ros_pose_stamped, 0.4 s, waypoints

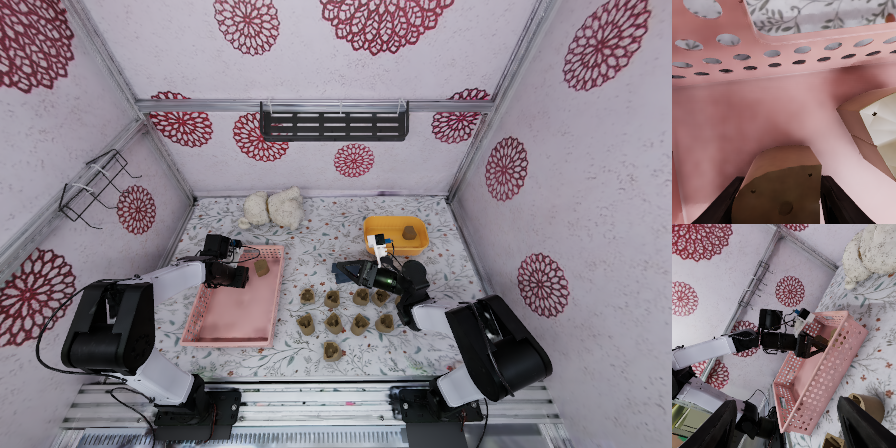R 299 -66 197, 33 94 4, 48 -14 -87, 72. L 359 288 23, 37 -4 -93, -12 -99 0, 51. Camera -52 -41 799, 64 -1 -77, -1 -100 0
right_pose: {position: {x: 0.2987, y: -0.0659, z: 0.1966}, orientation: {x: -0.692, y: -0.062, z: -0.299, w: 0.654}}
right_gripper: {position: 0.0718}
left_pose: {position: {x: 0.3586, y: 0.2881, z: 0.0228}, orientation: {x: 0.980, y: -0.060, z: 0.189, w: 0.010}}
left_gripper: {position: 0.0513}

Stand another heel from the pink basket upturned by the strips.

right_pose: {position: {x: 0.2987, y: -0.0659, z: 0.1967}, orientation: {x: -0.691, y: -0.061, z: -0.299, w: 0.655}}
right_gripper: {position: 0.0719}
left_pose: {position: {x: 0.3626, y: 0.2881, z: 0.0388}, orientation: {x: 0.978, y: -0.060, z: 0.201, w: 0.010}}
left_gripper: {position: 0.0303}
